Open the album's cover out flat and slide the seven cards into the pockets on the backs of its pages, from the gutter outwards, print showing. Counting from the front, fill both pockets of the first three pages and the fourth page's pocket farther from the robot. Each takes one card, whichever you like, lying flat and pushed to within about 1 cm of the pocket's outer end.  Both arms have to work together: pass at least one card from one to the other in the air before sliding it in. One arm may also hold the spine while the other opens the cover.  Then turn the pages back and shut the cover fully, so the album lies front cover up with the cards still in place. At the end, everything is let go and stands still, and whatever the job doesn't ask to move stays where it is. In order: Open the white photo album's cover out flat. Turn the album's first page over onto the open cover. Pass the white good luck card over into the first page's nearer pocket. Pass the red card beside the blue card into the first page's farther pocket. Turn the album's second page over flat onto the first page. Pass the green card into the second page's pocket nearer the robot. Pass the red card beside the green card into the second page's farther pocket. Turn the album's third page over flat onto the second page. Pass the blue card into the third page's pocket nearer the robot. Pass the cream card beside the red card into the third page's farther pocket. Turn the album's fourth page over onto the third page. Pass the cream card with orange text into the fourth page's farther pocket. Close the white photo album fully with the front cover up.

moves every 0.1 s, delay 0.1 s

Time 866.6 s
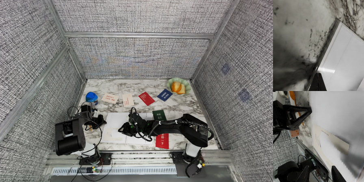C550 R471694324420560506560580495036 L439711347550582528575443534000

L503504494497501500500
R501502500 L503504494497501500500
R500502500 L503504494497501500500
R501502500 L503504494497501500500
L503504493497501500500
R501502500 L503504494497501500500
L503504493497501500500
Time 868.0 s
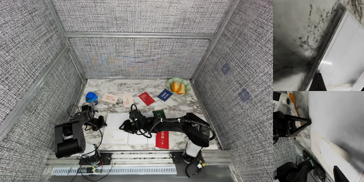C550 R474690331424564507564577500047 L441707341551584518575446538003

R526494534506491487506 L512459533511497496500
R522499523504492489500 L509465533512496496500
R522503522503492489511 L514466539514496495505
R523508524503491487511 L519465545516495493505
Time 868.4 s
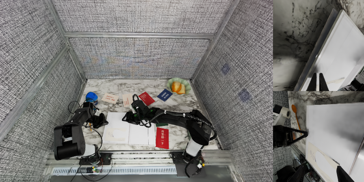C550 R481686342429570509571570509057 L445702343553584516574446541006

R525507531504491486506 L524463553518495491500
R520509526503493489500 L517466550518495492500
R522513524502492488509 L518467555519494492506
R523517524502491487509 L521469557519494491506
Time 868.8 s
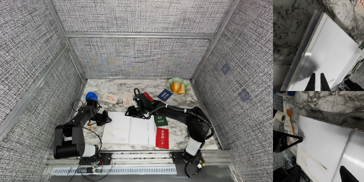C550 R486685351435575510576563517064 L451700347556581518570442541010

R524516532503491486506 L527468562520495490500
R521514525502493489500 L521468557520495491500
R523514526502493488510 L522467558521495490506
R524515527503493487509 L525467560521494490506
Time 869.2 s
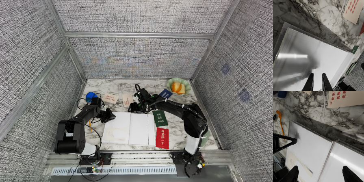C550 R492687360442581509580554525073 L457700354559577522566438542016

R526516535504493486505 L530468563521495489500
R523516527502494488500 L524468556520495490500
R525517527502494487510 L524467558521495489505
R525518527503493487510 L526466560522495489505
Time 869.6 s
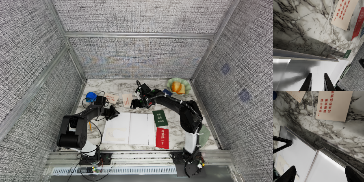C550 R497688370450586511583544533082 L464700361562573527561433542021

R527518534504493486505 L532468562522495488500
R524517526502495488500 L526467555521496490500
R526519527502495487500 L525465558522495489500
R526521527502494487500 L527465561523495488500
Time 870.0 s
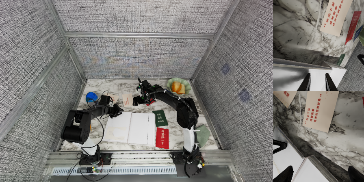C550 R503690380458590514585533541089 L471702368566569531555428542024

R527523534503493486500 L531468565523495488500
R524521526502495488500 L526466557522496489500
R526523526502495488500 L526468554522495489500
R526524526502495487500 L527473553520495489500
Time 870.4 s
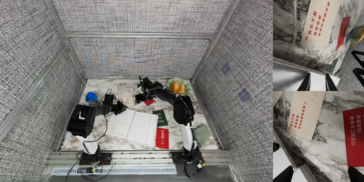C550 R509694389467593517585522547089 L479703377569561537549422538024

R525525532503494487500 L530476554520495489500
R523524526502496488500 L526476547518496490500
R523523521501496489500 L522473542517496490500
R520520517500496490500 L520474538516496490500
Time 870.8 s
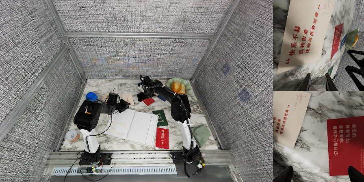C550 R515699399476595522584509554089 L485706387571555545543416535024

R517518517500497492500 L520474537515497491500
R517519516500498492500 L519475533515498491500
R517519512499499493500 L517475529514498492500
R514518509498499494500 L515475526513499493500
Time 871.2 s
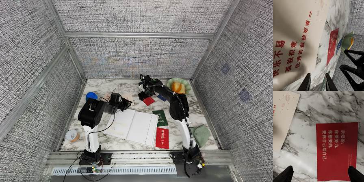C550 R517700404479595524582503557089 L488707391571550549538414533024

R512516508498499495500 L515476524512499494500
R512516508498500495500 L515478523512500494500
R512516507498500496500 L515479523512500494500
R512517507497500496500 L514481523511499494500
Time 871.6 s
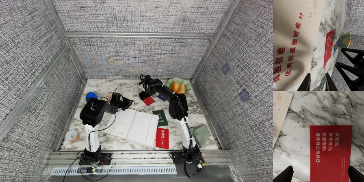C550 R519701406483595526581499559089 L491706394573546550535412530024

R511516505497501496500 L511482521511499495500
R509514504497501497500 L509483518510499496500
R508514500496502498500 L507484516509499497500
R506513500496502498500 L507485516509499497500
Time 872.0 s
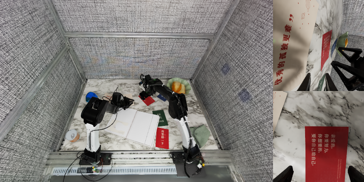C550 R520702408484595526580497560089 L492705395574544551534410529024

R506513500496502498500 L507485515509500497500
R506513500496502498500 L506485515509500497500
R506512499496502499500 L506485515508500497500
R505508498497502499500 L506485515508500497500
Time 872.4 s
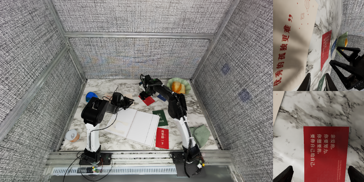C550 R521704408485596525580497560089 L492705395574544552534410529024

R502502500 L506485515508500497500
L506485515508500497500
R498499500 L506485515508500497500
L506485515508500497500
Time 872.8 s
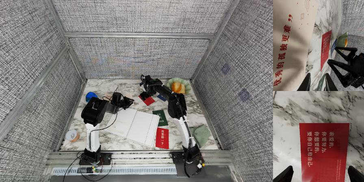C550 R522705408486596523581497559089 L492705395574544552534410529024

L506485515508500497500
L506485515508500497500
R500500500 L500500500500500500500
hold
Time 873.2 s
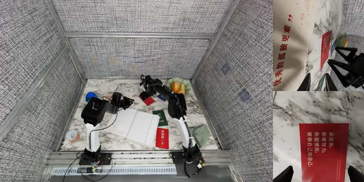C550 R522705408486596523581498558089 L492705396574544552534410529024

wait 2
R498483497 L500481501
R497466494 L500464501
R494462487499504501495 L501449502
R494468479498507501495 L503432507506501498500
R495480474496508500500 L505431512510501496500
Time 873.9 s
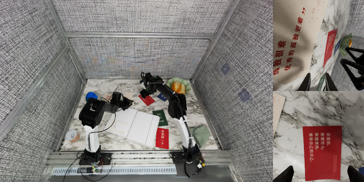C550 R521699408486596524583498556086 L491704392571552548536415538024

R490480465496511501488 L506436516512501496500
R486476461498514503488 L506443517513501496500
R489476468500512503493 L507447518514501495500
R486477470501514504488 L498446510515505499500
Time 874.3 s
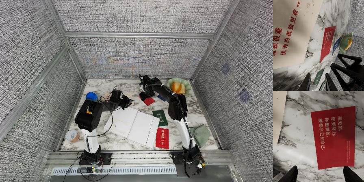C550 R518698395490598517588501547074 L490700390570556544538418543024

R485480470502516505488 L489447500515510503500
R489484472501515504493 L487447499516511503500
R485484469501515505488 L483450495515514504493
R483482469502517506488 L480457491513516506493
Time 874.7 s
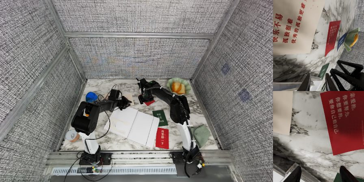C550 R514697386490598515594504535058 L486697383569562537548423541022

R487483472502515505493 L484460494512515505495
R485483469501516505487 L483460492513516505493
R484483468501517505488 L481461490512517506494
R488485472501516505493 L483462494513515505500
